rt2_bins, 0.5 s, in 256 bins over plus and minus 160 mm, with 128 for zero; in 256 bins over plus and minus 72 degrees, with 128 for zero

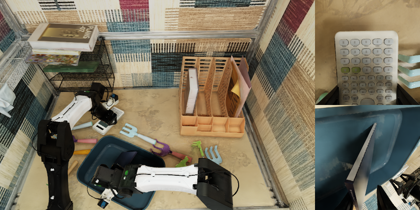R 167 107 112, 50 30 -82, 40 76 52, 35. L 475 195 65, 20 -18 -96, -58 -82 3, 78. Camera -115 -55 899, 63 -1 -78, -3 -100 -1

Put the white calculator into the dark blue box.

0 122 109 94 136 160 143 135 129 129 130 128 128 128 92
